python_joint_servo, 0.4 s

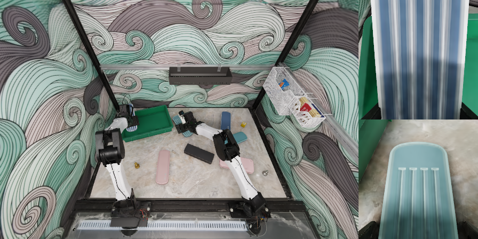R joints 31 148 115 -12 1 1, 558 33 14, 61 35 -71, 51 -86 0, 93. L joints 9 120 87 -20 -5 -6, 526 407 89, 59 18 -79, 29 -96 0, 74. Camera -128 50 895, 65 1 -76, 1 -100 -1
right.servo_j([0.534, 2.582, 2.008, -0.216, 0.015, 0.011])
right.gripper.move(0.093)
left.servo_j([0.163, 2.086, 1.523, -0.355, -0.079, -0.100])
left.gripper.move(0.074)

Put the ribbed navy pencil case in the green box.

right.servo_j([0.535, 2.579, 2.009, -0.216, 0.013, 0.013])
left.servo_j([0.166, 2.092, 1.560, -0.466, -0.073, -0.109])
left.gripper.move(0.034)
